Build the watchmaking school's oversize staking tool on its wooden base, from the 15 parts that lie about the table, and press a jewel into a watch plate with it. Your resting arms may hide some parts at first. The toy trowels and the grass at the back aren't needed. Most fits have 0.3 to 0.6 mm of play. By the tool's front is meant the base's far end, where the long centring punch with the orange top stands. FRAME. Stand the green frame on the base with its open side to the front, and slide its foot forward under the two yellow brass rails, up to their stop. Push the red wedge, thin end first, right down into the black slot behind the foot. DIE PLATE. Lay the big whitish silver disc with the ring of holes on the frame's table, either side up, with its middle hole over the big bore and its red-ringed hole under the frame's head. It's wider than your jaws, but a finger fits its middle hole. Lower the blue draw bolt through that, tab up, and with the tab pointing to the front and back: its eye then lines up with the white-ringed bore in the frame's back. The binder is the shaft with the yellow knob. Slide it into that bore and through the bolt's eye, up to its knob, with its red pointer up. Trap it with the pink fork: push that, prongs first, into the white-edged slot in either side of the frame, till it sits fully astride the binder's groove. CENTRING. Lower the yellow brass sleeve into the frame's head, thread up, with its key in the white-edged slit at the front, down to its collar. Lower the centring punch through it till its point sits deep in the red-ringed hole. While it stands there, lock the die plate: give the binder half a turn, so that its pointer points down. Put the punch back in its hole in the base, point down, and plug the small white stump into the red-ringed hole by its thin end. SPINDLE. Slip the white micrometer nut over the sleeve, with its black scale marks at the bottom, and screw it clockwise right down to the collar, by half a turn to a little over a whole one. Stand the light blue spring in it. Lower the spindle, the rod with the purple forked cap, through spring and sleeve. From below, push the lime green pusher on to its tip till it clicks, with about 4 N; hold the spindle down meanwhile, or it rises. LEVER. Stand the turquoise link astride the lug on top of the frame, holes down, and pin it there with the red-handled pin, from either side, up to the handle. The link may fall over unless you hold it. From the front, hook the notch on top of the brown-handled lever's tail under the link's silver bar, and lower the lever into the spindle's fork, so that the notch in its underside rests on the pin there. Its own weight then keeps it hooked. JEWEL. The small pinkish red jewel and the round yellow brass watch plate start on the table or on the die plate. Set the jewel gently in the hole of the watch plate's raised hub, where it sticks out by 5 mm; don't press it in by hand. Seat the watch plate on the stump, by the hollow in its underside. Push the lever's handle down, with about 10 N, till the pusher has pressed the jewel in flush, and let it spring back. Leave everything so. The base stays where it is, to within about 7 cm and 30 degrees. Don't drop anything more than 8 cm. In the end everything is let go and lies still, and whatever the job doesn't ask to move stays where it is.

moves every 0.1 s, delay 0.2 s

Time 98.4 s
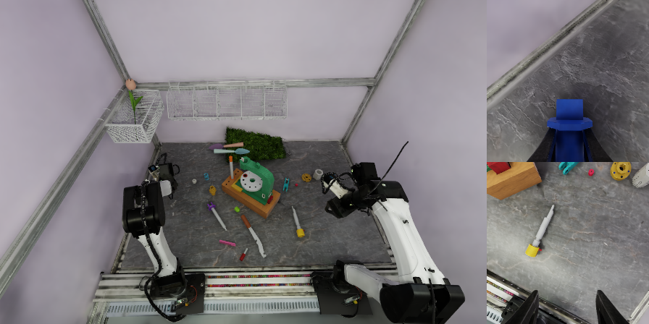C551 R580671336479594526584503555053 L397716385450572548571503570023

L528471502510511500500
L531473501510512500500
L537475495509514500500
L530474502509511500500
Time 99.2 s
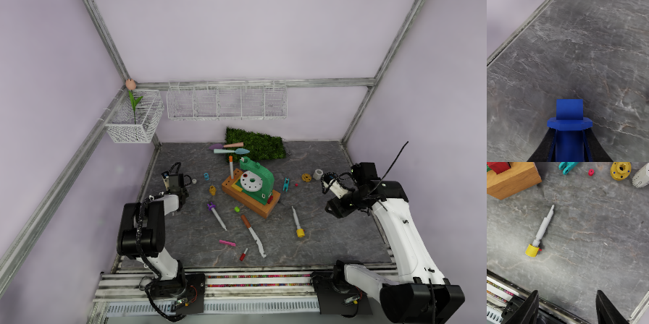C551 R580671336479594526584503555053 L414714374460572557583502555023

L521477510510510499500
L518476511510508499500
L516478512509507499500
L515480512509507499500
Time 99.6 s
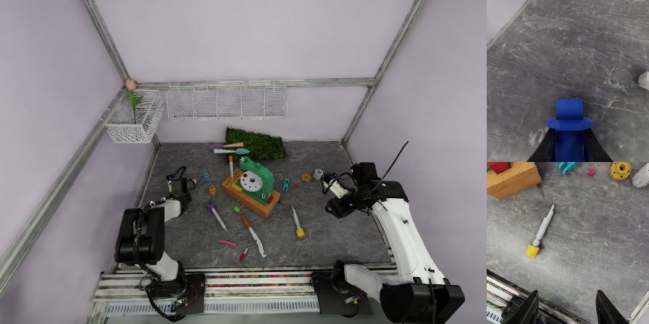C551 R580671336479594526584503555053 L419714371465572560587503548023

L514481511509507499500
L514482510508507499500
L513480512509506499500
L511479514509505499500
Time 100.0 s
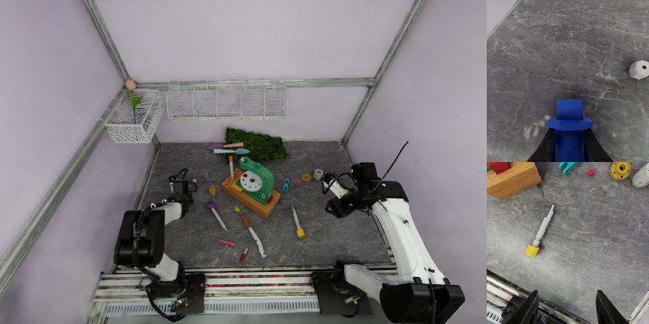C551 R580671336479594526584503555053 L422715370467572561589503545023

L509479514509504499500
L508478514509503499500
L507478515509503499500
L507478514509503499500
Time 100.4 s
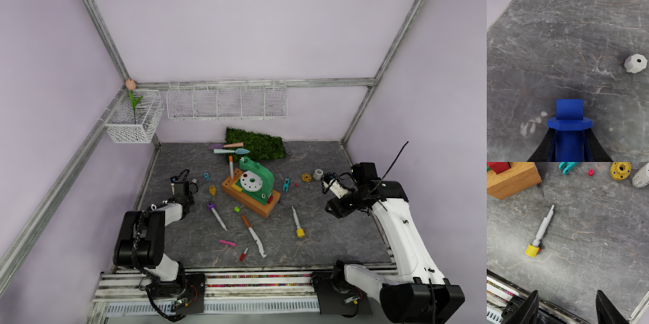C551 R580671336479594526584503555053 L423715370468572561590503543023

L506478514509503499500
L506481513508503499500
L504486511506502499500
L502493507503501499500
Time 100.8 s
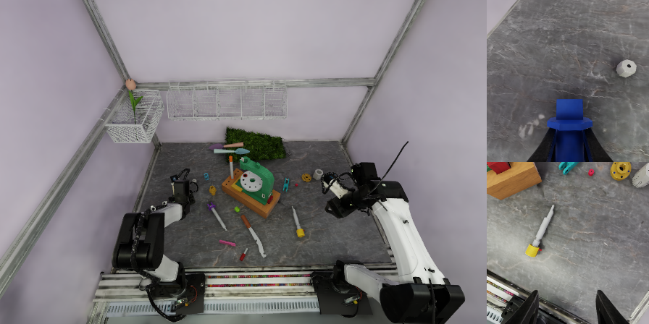C551 R580671336479594526584503555053 L424711372470569565591501541023

L501495505
L500496504
L500496503
L500498502
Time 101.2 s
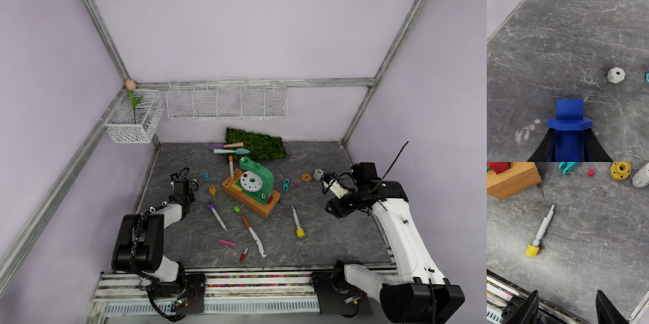C551 R580671336479594526584503555053 L425710373471568567592499540023

hold
hold
hold
hold
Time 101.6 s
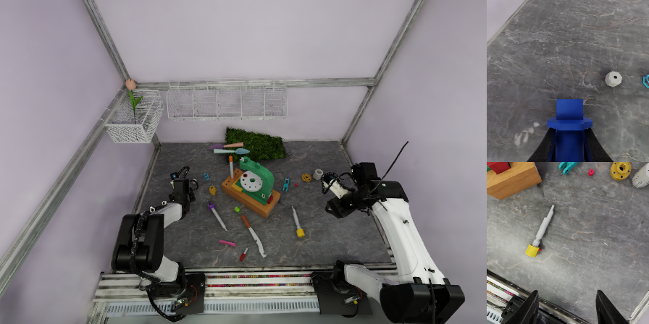C551 R580671336479594526584503555053 L425709374471567568592499540023

L499501502502500500500
L499502505503500500500
L500510505503499500500
L500519503
L500522499500499499500
L499524494
L498522492498499500500
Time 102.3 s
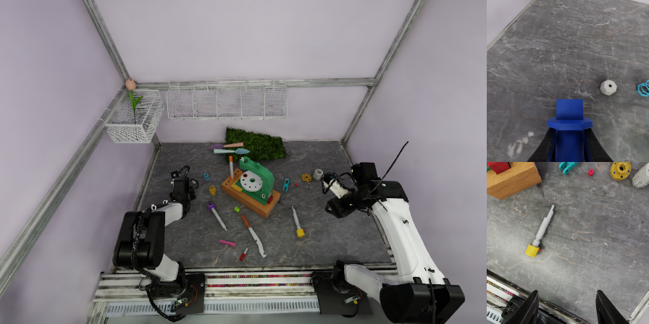C551 R580671336479594526584503555053 L425710377471564571592497540023

L498522492497499500500
L498523492496499500500
L498520491496499500500
L498521489495499500500
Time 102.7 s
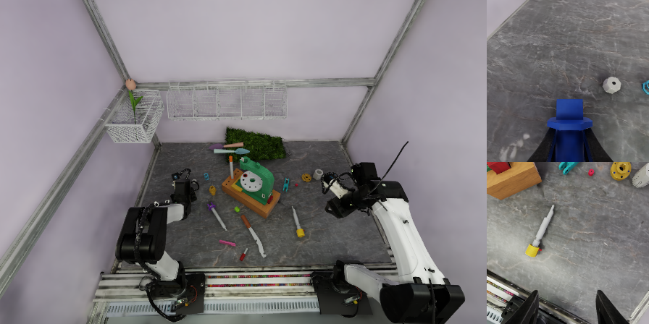C551 R580671336479594526584503555053 L425713377471564571592496540023

L498522488495499500500
L498523487494499500500
L498522487494499500500
L498518488495499500500
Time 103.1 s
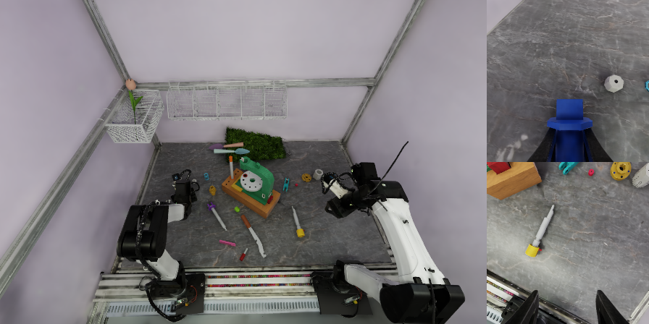C551 R580671336479594526584503555053 L425715377471565571592497540023

L498516489495499500500
L498516489495499500500
L499516489495499500500
L499516489495499500500
L499514490496499500500
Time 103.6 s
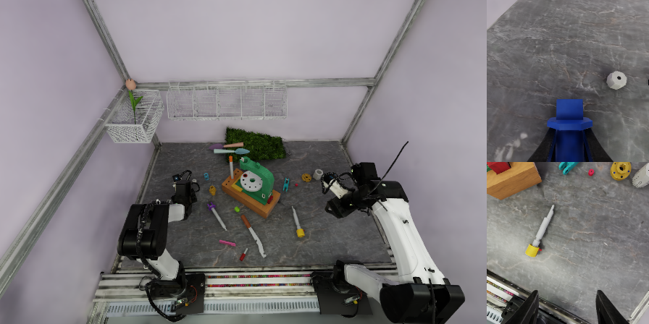C551 R580671336479594526584503555053 L425716376471566570592498540024

L499509493
L499504497
hold
hold
